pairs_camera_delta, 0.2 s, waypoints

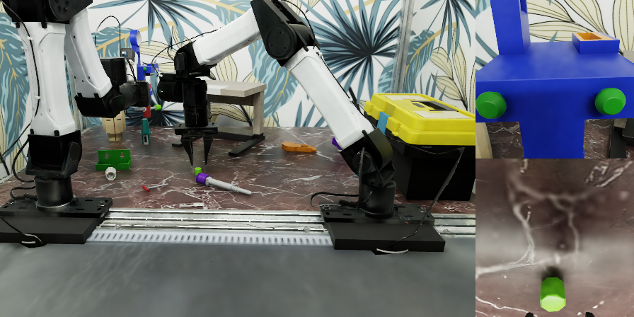R -98 2 955, 3 95 30, 100 -4 3, 31. L -276 -195 1085, 10 -31 95, 100 3 -9, 26. Camera 354, 0 -95 -32

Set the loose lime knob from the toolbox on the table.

R: position x=-1 y=-17 z=-4 rotation rx=+1.0 ry=-0.5 rz=+1.5 grip=+1 | L: position x=+0 y=+0 z=+0 grip=-26
